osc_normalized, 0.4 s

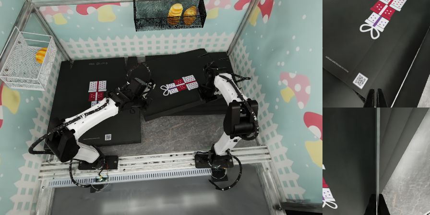R 319 -262 112, 4 7 -100, -94 -33 -6, 2. L 285 44 170, 46 -39 -79, -63 -78 2, 0. Camera -166 -7 965, 46 -2 -89, -2 -100 1

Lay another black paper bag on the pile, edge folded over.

[0.155, -0.048, -0.038, -0.036, 0.125, -0.156, 1.00, 0.054, -0.277, -0.029, -0.025, -0.037, -0.111, 0.99]
